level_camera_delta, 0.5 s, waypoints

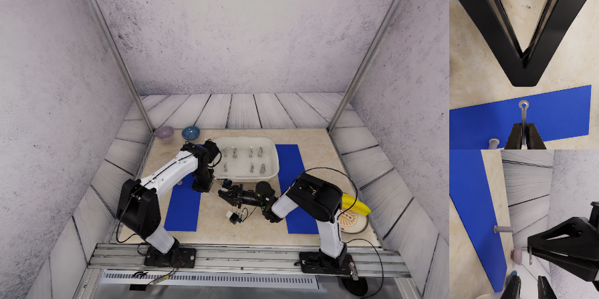R -40 737 388, -98 3 21, -3 -100 2, 14. L -105 728 404, 5 100 -1, -22 0 -97, 3. Camera 862, -3 76 65, 100 4 0

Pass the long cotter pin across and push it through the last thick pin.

R469499507500501500501 L500499500500500500497
